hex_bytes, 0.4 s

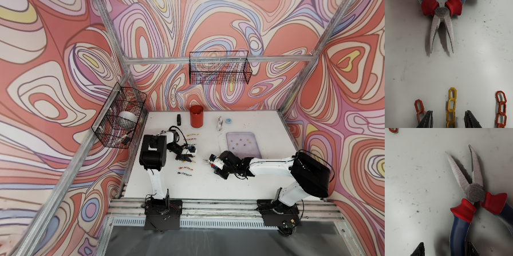R 117 851 352, -48 83 28, 52 1 86, 39. L -45 850 433, 68 71 -19, -26 0 -96, 31. Camera 880, -3 78 63, 100 4 0

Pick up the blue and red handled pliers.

7B68048747F88057F38FC800800800800800800ABD
